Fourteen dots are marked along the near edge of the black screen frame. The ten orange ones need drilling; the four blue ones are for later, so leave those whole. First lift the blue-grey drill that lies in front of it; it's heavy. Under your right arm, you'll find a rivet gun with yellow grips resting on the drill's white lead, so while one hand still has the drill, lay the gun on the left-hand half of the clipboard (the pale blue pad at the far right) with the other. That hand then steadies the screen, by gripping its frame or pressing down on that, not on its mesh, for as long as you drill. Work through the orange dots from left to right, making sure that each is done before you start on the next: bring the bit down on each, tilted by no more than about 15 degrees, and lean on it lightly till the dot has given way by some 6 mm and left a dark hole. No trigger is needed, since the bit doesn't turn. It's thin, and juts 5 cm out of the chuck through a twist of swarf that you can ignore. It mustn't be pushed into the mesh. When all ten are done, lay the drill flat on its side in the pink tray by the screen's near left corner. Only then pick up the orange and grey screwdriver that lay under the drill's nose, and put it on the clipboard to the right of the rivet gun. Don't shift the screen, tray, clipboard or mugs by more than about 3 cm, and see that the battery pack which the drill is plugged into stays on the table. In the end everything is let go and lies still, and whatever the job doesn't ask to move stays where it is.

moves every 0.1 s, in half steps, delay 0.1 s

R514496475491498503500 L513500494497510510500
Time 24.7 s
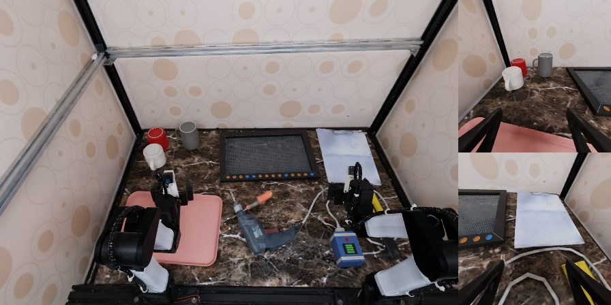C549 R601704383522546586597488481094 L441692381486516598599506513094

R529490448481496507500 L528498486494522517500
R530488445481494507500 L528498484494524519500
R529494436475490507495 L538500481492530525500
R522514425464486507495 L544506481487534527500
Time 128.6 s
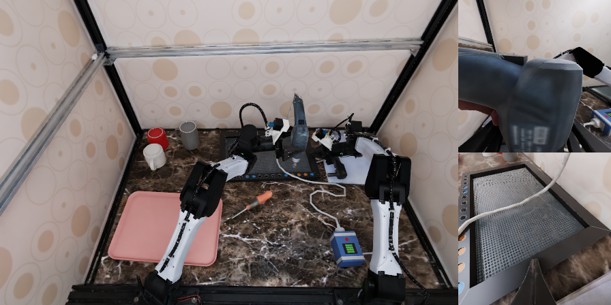C549 R581715430426559533541501591000 L557662402599484498500510401076

R504524493494502494500 L515570518490496505490
R504524493494502494500 L515570518490496505490
R504524493494502494500 L513564517490496505490
R504524493494502494500 L508550513492496504490
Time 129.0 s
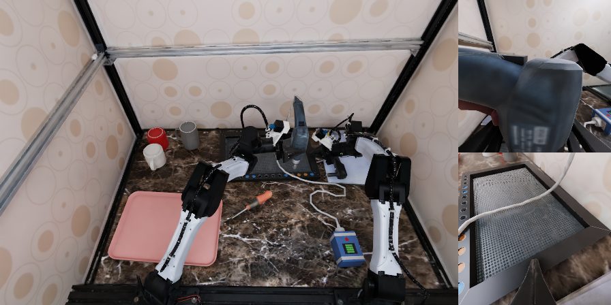C549 R581715430426559533541501591000 L558666403599485499500508400076

R504524493494502494500 L503526509495498503490
R504524493494502494500 L499502504
R504524493494502494500 L498486499
R504526493494502494500 L499484497
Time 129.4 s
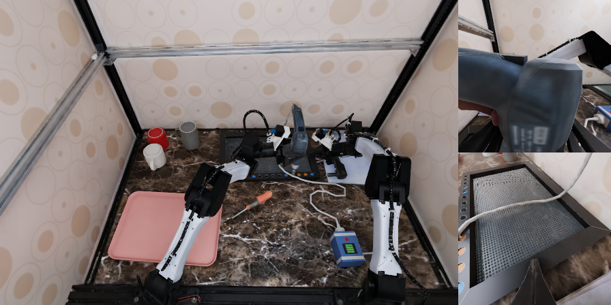C549 R581715430426559533541501591000 L559673404599487501502504400076

R504524493494502494500 L497484497
R504524493494502494500 L497486497
R504524493494502494500 L497490497
R504524493494502494500 L497490497
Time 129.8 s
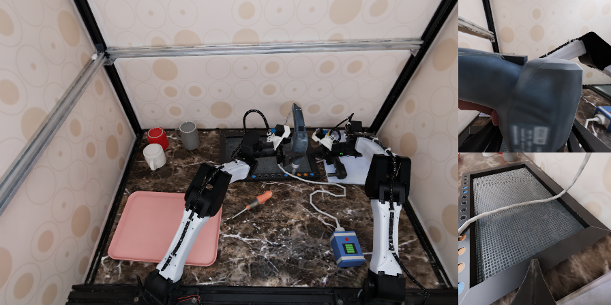C549 R581715430426559533541501591000 L559672404599487501502505400076

R504524493494502494500 L497490497
R504524493494502494500 L499490496
R504524493494502494500 L499490496
R504524493494502494500 L501502496500502500490
R504524493494502494500 L500512500499502502490
R504524493494502494500 L500518500497502503490
R504524493494502494500 L502524501
R504524493494502494500 L504530501494502504490
R504524493494502494500 L504536501494502504490
R504524493494502494500 L504542501492502506490
R504524493494502494500 L503548503492502506490
R504524493494502494500 L503548503492500506490
R504524493494502494500 L503548503492500506490
R504524493494502494500 L504548501492502506490
R504524493494502494500 L503548503492500506490
R504524493494502494500 L503548503492500506490
R504524493494502494500 L503544503492502506490
R504524493494502494500 L503540503492502506490
R504524493494502494500 L502528501492502504490
R504524493494502494500 L502528501492500504490
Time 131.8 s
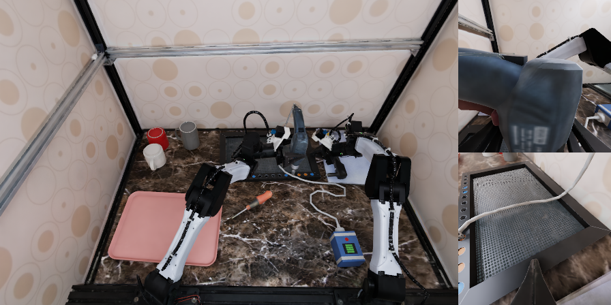C549 R581715430426559533541501591000 L559674404599487501501504400076

R504524493494502494500 L502528501492500504490
R504524493494502494500 L501528503492500504490
R504524493494502494500 L501526503492500504490
R504524493494502494500 L501526503492500504490
R504524493494502494500 L501524503494500504490
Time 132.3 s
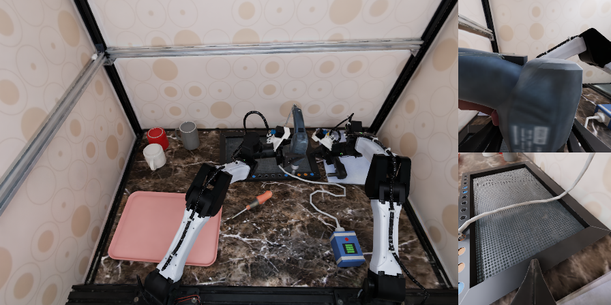C549 R581715430426559533541501591000 L559674404599487501501504400076

R504524493494502494500 L499522502494500504490
R504524493494502494500 L499520502494500504490
R504524493494502494500 L502518501494500504490
R504524493494502494500 L502516501494500504490
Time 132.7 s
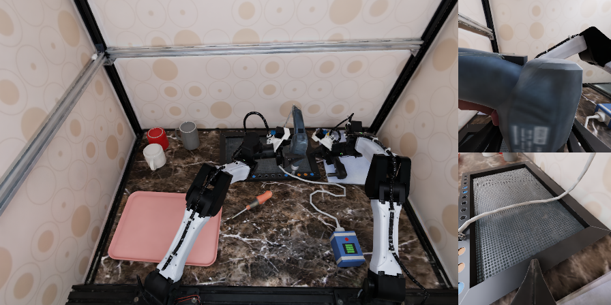C549 R581715430426559533541501591000 L559675404599487501501504400076

R504524493494502494500 L500514500495500503490
R504524493494502494500 L500512500495500503490
R504524493494502494500 L500512500
R504524493494502494500 L500512500495500503490
R504524493494502494500 L500512500
R504524493494502494500 L500512500
R504524493494502494500 L500512500
R504524493494502494500 L500510500
R504524493494502494500 L500510500
R504524493494502494500 L500510500
R504524493494502494500 L500510500
R504524493494502494500 L500510500
R504524493494502494500 L498486499500500500490
R504524493494502494500 L497462497506500496490
R504524493494502494500 L497464497506500496490
R504524493494502494500 L497464495506500496490
R504524493494502494500 L497464495506500496490
R504524493494502494500 L497466495506500496490
R504524493494502494500 L497466495506500496490
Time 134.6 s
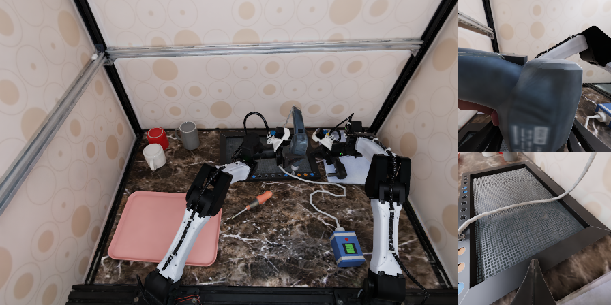C549 R581715430426559533541501591000 L559676405599488501502504400076

R504524493494502494500 L497464495506500496490
R504524493494502494500 L497466495508500496490
R504524493494502494500 L497466495508500496490
R504524493494502494500 L498468493508502496490
R504524493494502494500 L498468493508502496490
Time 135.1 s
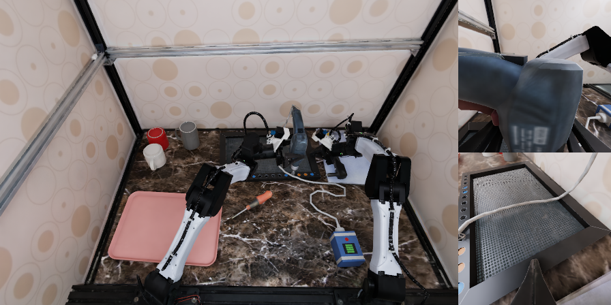C549 R581715430426559533541501591000 L559676405599488503503503400076

R504524493494502494500 L500468494507502498490
R504524493494502494500 L500470494507502498490
R504524493494502494500 L499470496508502496490
R504524493494502494500 L497470495508502496490
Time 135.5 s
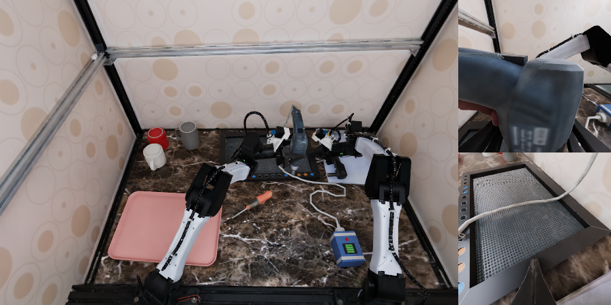C549 R581715430426559533541501591000 L559676405599488503503503400076

R504524493494502494500 L497470495508502496490
R504524493494502494500 L499472496508502496490
R504524493494502494500 L499472496508502494490
R504524493494502494500 L499472497508500494490
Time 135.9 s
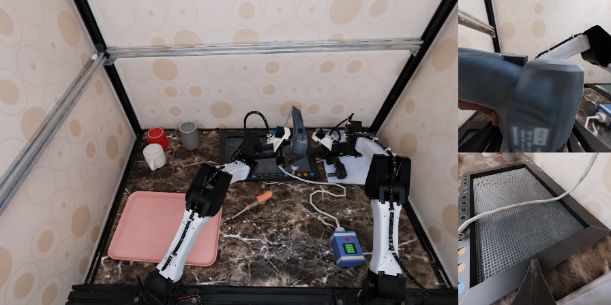C549 R581715430426559533541501591000 L559676405599489503503502400076

R504524493494502494500 L499472497508500494490
R504524493494502494500 L499474497506500494490
R504524493494502494500 L498474499506500494490
R504524493494502494500 L498474499508498494490
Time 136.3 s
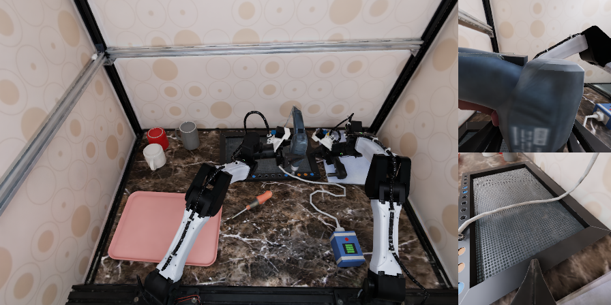C549 R581715430426559533541501591000 L559676404599489501501502400076

R504524493494502494500 L497474501508498494490
R504524493494502494500 L499476502508496494490
R504524493494502494500 L497476501508496494490
R504524493494502494500 L499476502508496494490
R504524493494502494500 L499478504508496494490
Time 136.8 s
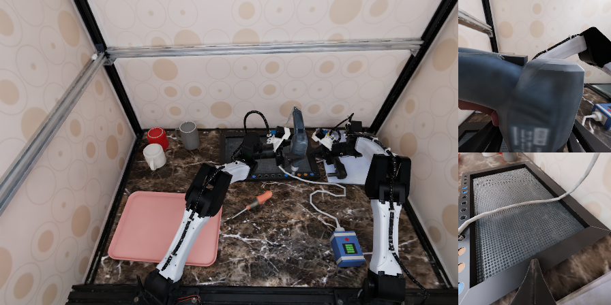C549 R581715430426559533541501591000 L559675404599489500501502400076

R504524493494502494500 L499480504508496496490
R504524493494502494500 L499486504505498497490
R504524493494502494500 L499490504
R504524493494502494500 L501494504
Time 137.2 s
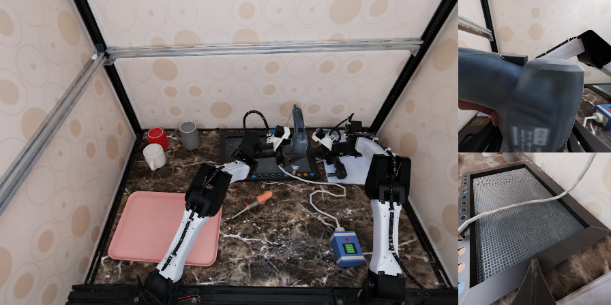C549 R581715430426559533541501591000 L559673404599487500501504400076

R504524493494502494500 L501498504
R504524493494502494500 L500500506
R504524493494502494500 L501500504
R504524493494502494500 L501500504
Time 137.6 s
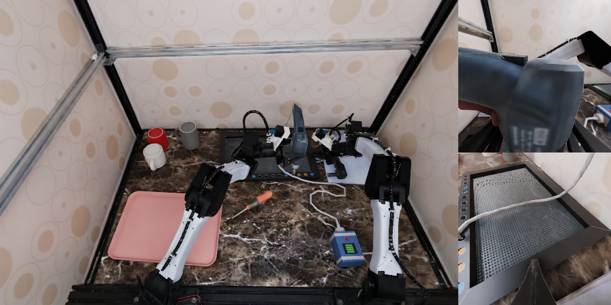C549 R581715430426559533541501591000 L559673404599487500501505400076

R504524493494502494500
R504524493494502494500
R504524493494502494500 L501504503
R504524493494502494500 L502508501
